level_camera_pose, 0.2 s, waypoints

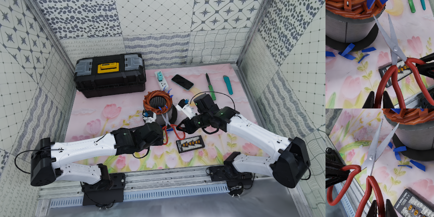R 64 757 383, -72 69 9, 56 51 65, 9. L -26 760 352, 43 72 55, 90 -42 -14, 10. Camera 930, -2 84 54, 100 2 0
R516689346428569509556551565009 L493690338543572555590458486010

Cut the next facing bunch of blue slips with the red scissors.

R514689350427568507556553564000 L490690342544574551589458483000
